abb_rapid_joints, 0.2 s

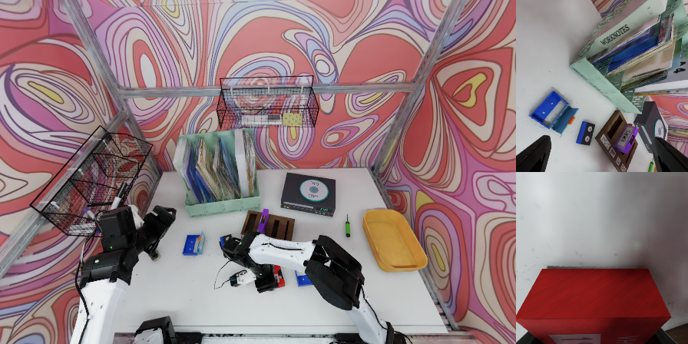R joints 61 124 91 -71 9 -41, 193 -6 23, 3 -26 -96, 97 22 -3, 66. L joints 11 50 53 -41 15 -46, 281 317 250, 80 -10 -59, 43 -59 68, 89. Camera -89 3 843, 70 3 -71, 1 -100 -3
T_ROB_R: MoveAbsJ [61.3,124.2,91.3,-70.7,9.2,-40.6], vmax, fine, tool0;
T_ROB_R: g_MoveTo 65.5;
T_ROB_L: MoveAbsJ [11.4,50.1,53.1,-41.4,14.9,-46.3], vmax, fine, tool0;
T_ROB_L: g_MoveTo 88.7;

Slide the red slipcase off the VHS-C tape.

T_ROB_R: MoveAbsJ [61.3,122.0,91.3,-70.0,9.4,-42.0], vmax, fine, tool0;
T_ROB_R: g_MoveTo 24.5;
T_ROB_L: MoveAbsJ [11.4,50.1,52.3,-41.4,14.4,-46.2], vmax, fine, tool0;
T_ROB_L: g_MoveTo 89.4;
